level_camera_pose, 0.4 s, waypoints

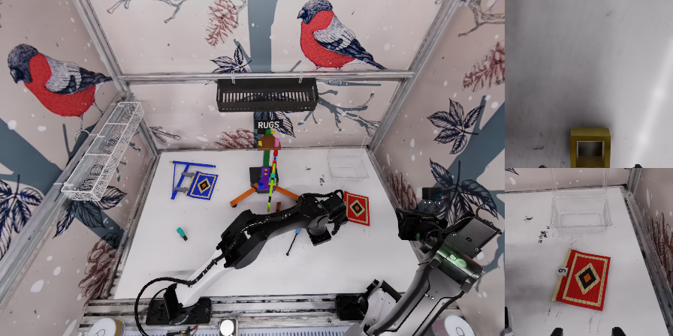R 436 590 329, 6 50 86, 100 0 -7, 26. L 243 836 366, 26 96 7, 27 0 -96, 44. Camera 876, -1 76 65, 100 1 0
R609648332506550586600500493026 L561709341526596507527500404044

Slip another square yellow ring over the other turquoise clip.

R609648332506550587600500493026 L561715342525597507527500404045
